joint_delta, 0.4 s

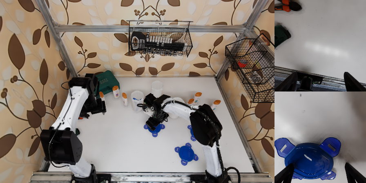R joints 39 123 91 -58 1 -5, 316 -50 19, 2 0 -100, 70 -71 1, 92. L joints -4 93 92 -88 0 -19, 283 290 193, 0 0 -100, 26 -96 0, 80. Camera -119 61 887, 63 1 -78, 0 -100 -1

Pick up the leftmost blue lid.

R503518498505494496488 L500500500500500500499
